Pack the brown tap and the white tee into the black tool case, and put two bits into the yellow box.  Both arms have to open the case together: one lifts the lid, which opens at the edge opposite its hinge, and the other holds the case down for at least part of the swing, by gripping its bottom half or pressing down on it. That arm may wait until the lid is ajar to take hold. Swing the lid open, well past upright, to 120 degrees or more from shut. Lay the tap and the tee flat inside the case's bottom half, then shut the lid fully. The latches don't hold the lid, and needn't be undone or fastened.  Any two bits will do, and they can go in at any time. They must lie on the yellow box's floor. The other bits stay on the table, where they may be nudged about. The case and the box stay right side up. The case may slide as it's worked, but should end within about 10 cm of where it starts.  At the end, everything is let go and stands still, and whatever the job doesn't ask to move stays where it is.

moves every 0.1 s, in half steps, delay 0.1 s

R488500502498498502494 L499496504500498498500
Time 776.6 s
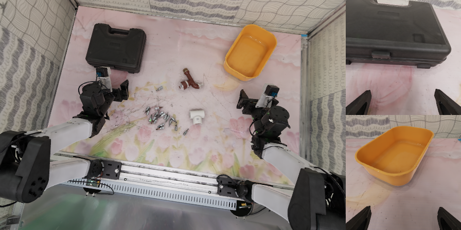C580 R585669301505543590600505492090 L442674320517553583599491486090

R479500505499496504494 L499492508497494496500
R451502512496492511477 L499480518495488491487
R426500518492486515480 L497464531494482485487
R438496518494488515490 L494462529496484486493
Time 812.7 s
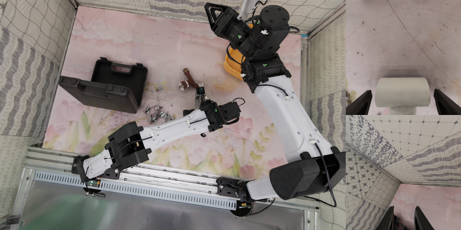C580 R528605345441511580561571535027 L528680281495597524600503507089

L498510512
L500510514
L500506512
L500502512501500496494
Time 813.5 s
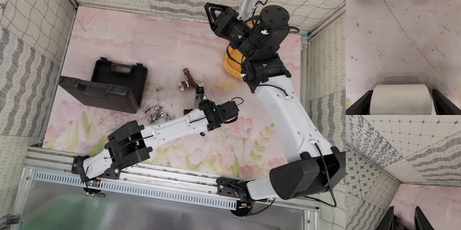C580 R528605345441511580561571535027 L528682282496597525600502507083

L497498507
L499496506500500498492
L501492504500500498492
L502492500500500498495
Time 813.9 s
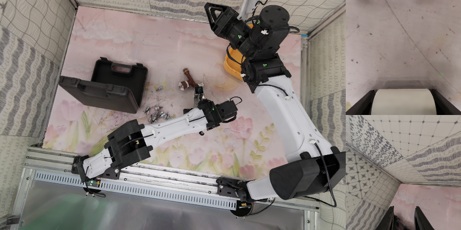C580 R528605345441511580561571535027 L528683283495597525600503508076

L504492499
L504492499
L504492497
L504492497500500498460
L504492499500500498460
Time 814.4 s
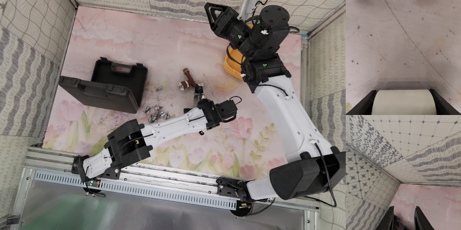C580 R528605345441511580561571535027 L528683283495597525600503508060

L504492499500500498460
L504492497500500498460
L504492499500500498460
L502494498
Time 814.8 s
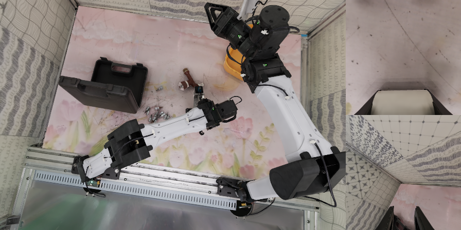C580 R528605345441511580561571535027 L528683283496597525600503508060

L502494500
L500496498
L500496498
L500496498
L500496498
hold
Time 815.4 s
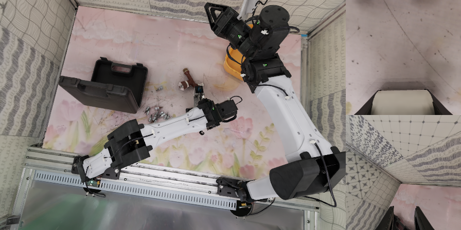C580 R528605345441511580561571535027 L528682283496597525600502508060

hold
hold
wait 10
L487494494499500506490
L476482490496498511490
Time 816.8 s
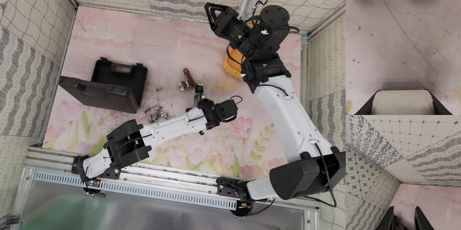C580 R528605345441511580561571535027 L528682283496597525600502508060

L476460488495494509490
L482438489497490505490
L478422501500478500490
L468418513500468498490
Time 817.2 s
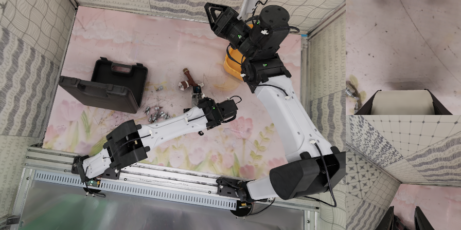C580 R528605345441511580561571535027 L524676281491597522599507511060

L446432529498460500490
L431448541497456505490
L435466540497462505490
L436476542497464505490
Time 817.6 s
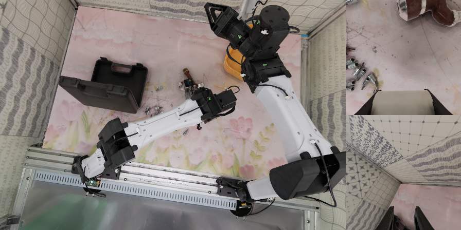C580 R528605345441511580561571535027 L516667287487597520595507530060

L438478542498464502490
L441482539498466502490
L434486545500464502490
L428492548499464504490
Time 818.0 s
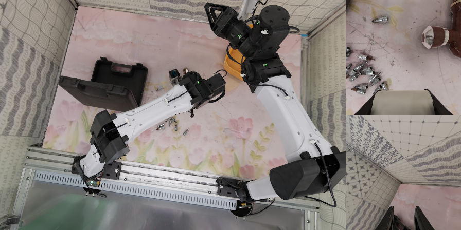C580 R528605345441511580561571535027 L507664295484597517589507546060

L430494545499466504490
L428492546500466502490
L426494544500466502490
L428492544502466502490
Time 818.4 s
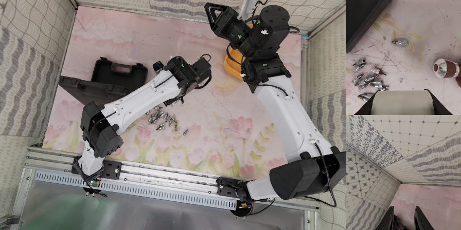C580 R528605345441511580561571535027 L495663303480597513579508561060

L428492546502464500490
L424496544502464502490
L424496542502466502490
L423496540502466502490
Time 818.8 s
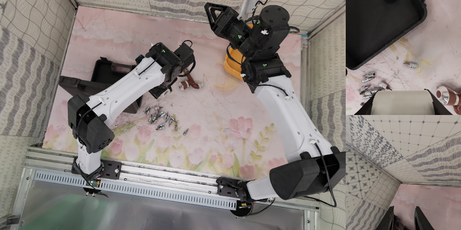C580 R528605345441511580561571535027 L483662311478597510566507575060

L421496539504466501490
L423496536504466501490
L420498535504464501490
L421498537506464499490
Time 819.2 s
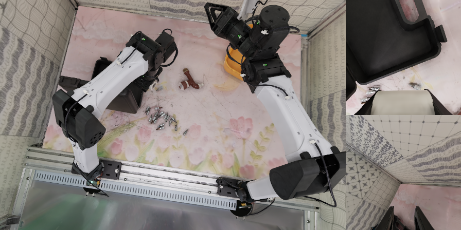C580 R528605345441511580561571535027 L470662316476597507552507585060

L422500532506466501490
L420500531506464501490
L420500531508464501490
L423502528508466501490
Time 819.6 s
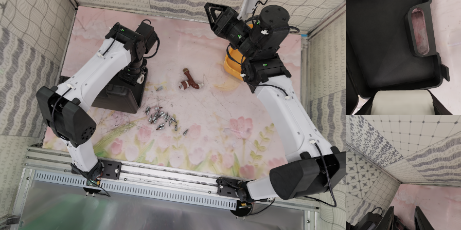C580 R528605345441511580561571535027 L456662321476597504535505594060

L419504527508464501490
L417504527508464501490
L423506526508466501490
L421512524510464500490
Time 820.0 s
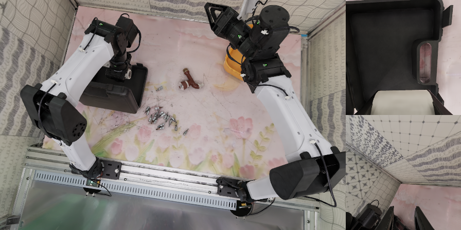C580 R528605345441511580561571535027 L443662324476597501516503599060

L421516522510464500490
L430516521510468500490
L433526525512470500490
L439536524512474500490
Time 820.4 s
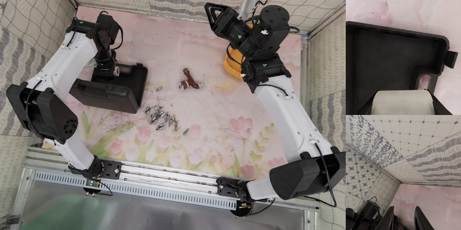C580 R528605345441511580561571535027 L430665326476597500499500600060

L456530519510480502490
L471538519509490503490
L484542517507498503490
L486546512
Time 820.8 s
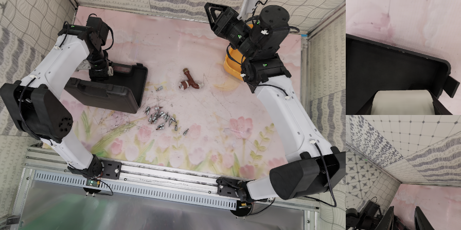C580 R528605345441511580561571535027 L425670327476597501491497600060

L489542510
L487538510501502504490
L487538506
L487532506
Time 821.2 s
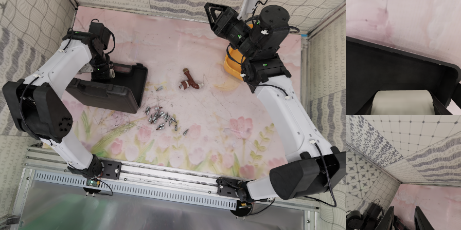C580 R528605345441511580561571535027 L424674327477597502491496600060

L488532500495502505490
L487530494493500505490
L488530490491500505490
L486534486489500506490
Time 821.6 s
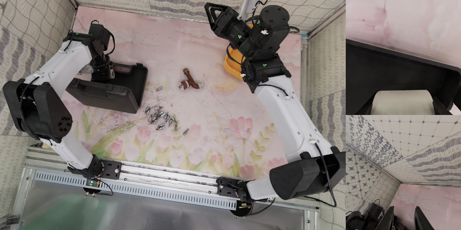C580 R528605345441511580561571535027 L424676326477597501491497600060

L488532488489500506490
L488528490490500504490
L489526492490500504490
L489526494491500505490
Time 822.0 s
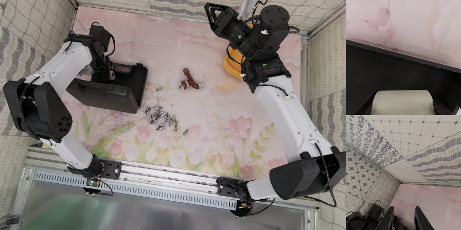C580 R528605345441511580561571535027 L423677325476597500491498600060

L491526495491500505490
L491524495491500505530
L491524495490500504530
L491522495492500503526
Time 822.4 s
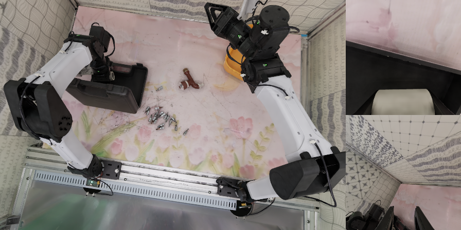C580 R528605345441511580561571535027 L423678325476597498491499600088

L493512497
L496504499
hold
hold
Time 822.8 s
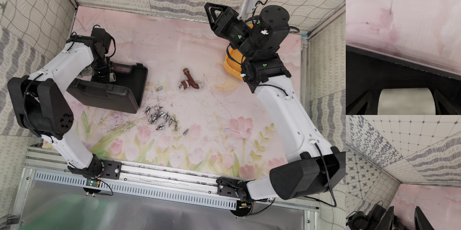C580 R528605345441511580561571535027 L422680325475597496491501600089

hold
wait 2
L500488490494500501500
L503478477490498502500
L507460477490498502500
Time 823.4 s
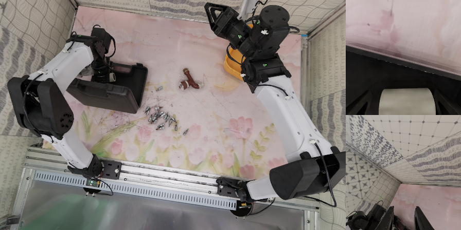C580 R528605345441511580561571535027 L422679324475597495491503600089

L511448478490498504500
L514434486492506503500
L521426489494514503500
L531424489492526503500
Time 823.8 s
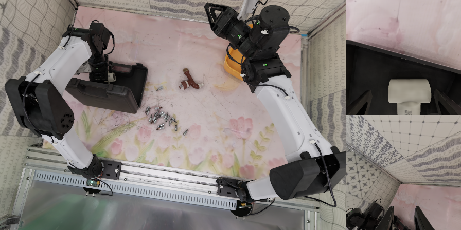C580 R528605345441511580561571535027 L423671324473596492493506600089

L537420492490538504500
L548420495490548502500
L554426496490554502500
L557444491488556502500
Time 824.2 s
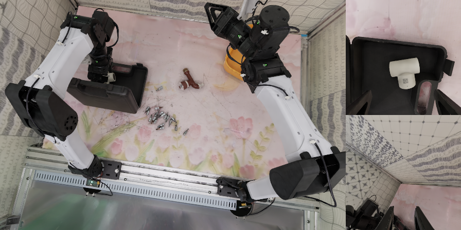C580 R528605345441511580561571535027 L431658326472596498513506599089

L558456493488556500500
L560472497492556499500
L561478503493556497500
L566486506497556496500
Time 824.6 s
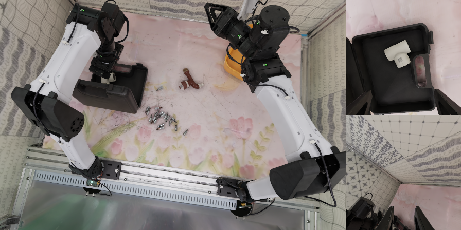C580 R528605345441511580561571535027 L441652326472596503540509591089

L571488513501558494500
L575496513501558492500
L578502518503558491500
L582506520504558489495
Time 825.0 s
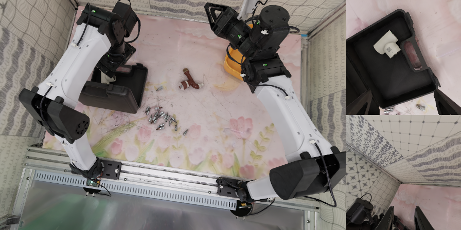C580 R528605345441511580561571535027 L450650327474596509564510576089

L586510517504558487495
L585512513502558488494
L587516511502558488500
L586520509502558488500
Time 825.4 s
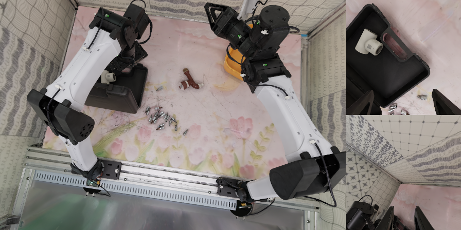C580 R528605345441511580561571535027 L461652328480597515583508556082

L586522507502558488500
L585526503502558490494
L585528501502560490494
L585530499502560490494
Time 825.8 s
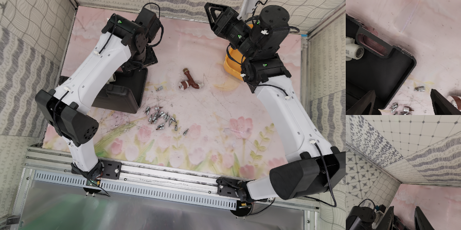C580 R528605345441511580561571535027 L471654327486597519595507531076

L587530497502560488500
L587528497502560488495
L586528495502560488500
L586526493502560490494
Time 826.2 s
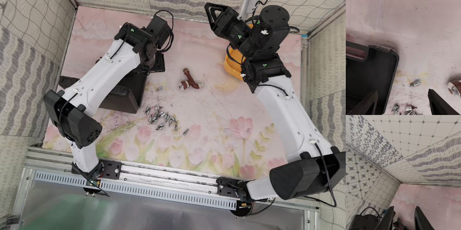C580 R528605345441511580561571535027 L481658325493598521600506503071

L583526489502560490500
L581524485502560490493
L578522482500560488495
L574520480498560490500
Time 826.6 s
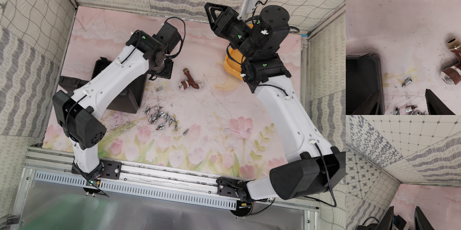C580 R528605345441511580561571535027 L490661322500598521597506475062

L572518479496562490500
L569516477495562491500
L574510480494562489500
L576502484498560486500
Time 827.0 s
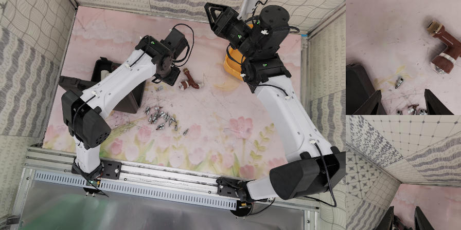C580 R528605345441511580561571535027 L497664318504599517586505448062

L576500484498560486500
L576504480498560488500
L574504482498558486500
L560504483498546488500
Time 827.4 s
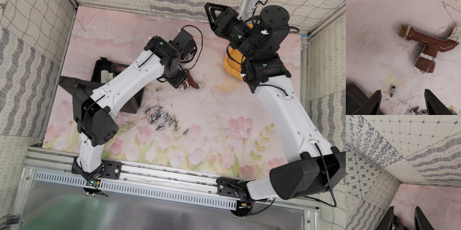C580 R528605345441511580561571535027 L505666317510599514568503427062

L552502486498538488500
L549498488500532488500
L551498490500530486500
L549498488500526486500
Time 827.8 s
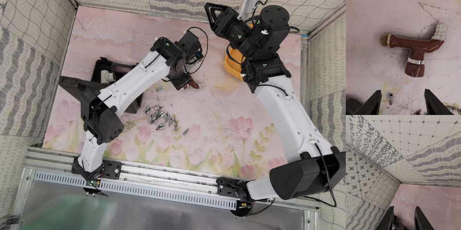C580 R528605345441511580561571535027 L509667316512599511556503417062

L547500489500524488500
L545500491500522488500
L543500493500520488500
L542498496500512488500
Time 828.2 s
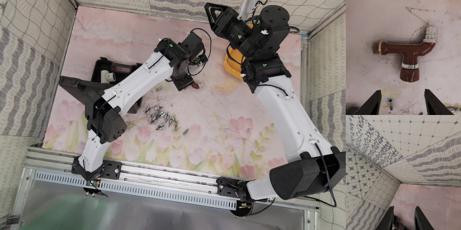C580 R528605345441511580561571535027 L511668315514598511548503412062

L538498496500506488500
L534496495500504488500
L530496495500502488500
L530494495500502488500
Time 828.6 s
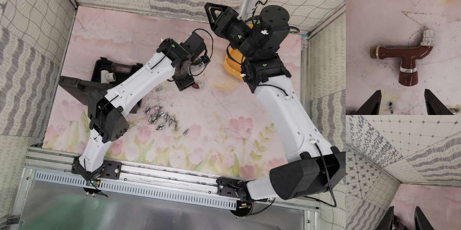C580 R528605345441511580561571535027 L513668315514598511547503412062

L530494495500502488500
L530494495500502488500
L528494496500502488500
L526496496500502488500
L520496499500502490500
L510498500
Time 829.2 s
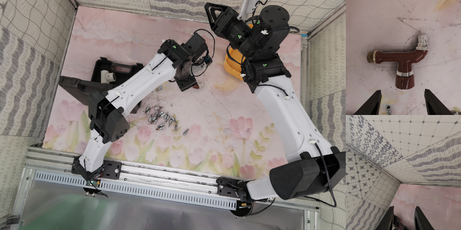C580 R528605345441511580561571535027 L516668315518598511545501411062

L504498499
hold
L498496498
L498494500
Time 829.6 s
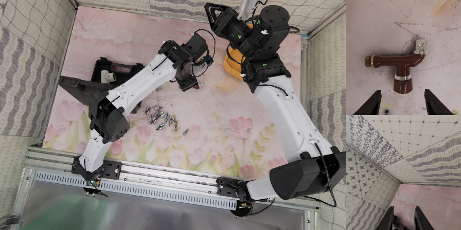C580 R528605345441511580561571535027 L516668315520598510545500411062

L498494500
L498494500
L498494500
L498494500
L498494500
L498494500
L498494500
L498494500
L498494500
L498494500
L498494500
L498494500
L498504500
L500512502
L504532501
L509546507
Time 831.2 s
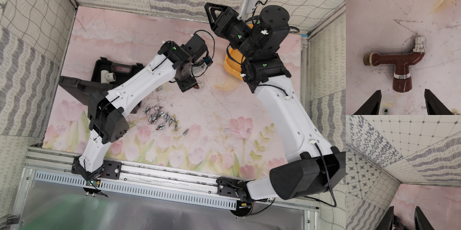C580 R528605345441511580561571535027 L516669314519598510545500411062

L509544509
L514538510
L516534514
L516536512
